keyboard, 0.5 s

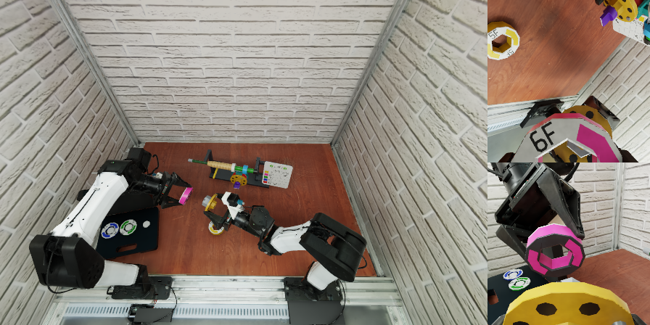R -107 658 340, -89 -10 44, 43 6 90, 76. L -213 641 372, 78 62 7, 46 -65 61, 66. Camera 881, 0 78 63, 100 0 0

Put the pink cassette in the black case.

R> x7 L> a46 r4 s4 k1 q10 j17 x7
